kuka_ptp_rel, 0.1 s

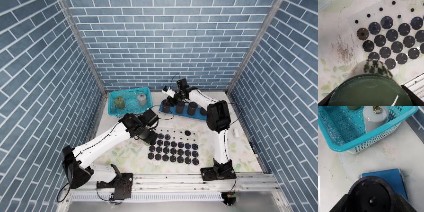R joints 18 125 105 -34 -31 -36, 492 -44 138, 29 66 -70, 91 -42 -2, 60. L joints -52 75 73 -70 -5 -16, 181 99 201, 25 -17 -95, -58 -82 -1, 78. Camera -154 53 883, 63 -3 -78, -6 -100 -1

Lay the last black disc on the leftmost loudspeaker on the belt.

R: PTP_REL {A1 0.00, A2 -0.05, A3 -0.16, A4 0.27, A5 0.09, A6 -0.08}
R: GRIP(84.2)
L: GRIP(66.3)
